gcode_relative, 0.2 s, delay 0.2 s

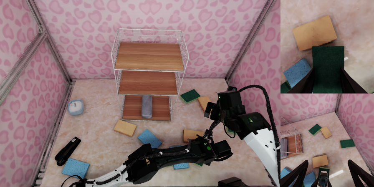R 299 -303 255, 66 -24 -71, -34 -94 0, 94. L 191 -233 44, 39 -18 -90, -46 -89 -2, 55. Camera -111 55 885, 64 0 -77, 0 -100 -1

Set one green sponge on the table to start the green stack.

T2 G91 G1 X0.1 Y-2.0 Z-5.6 A-0.4 B-0.3 C0.0 S14.5
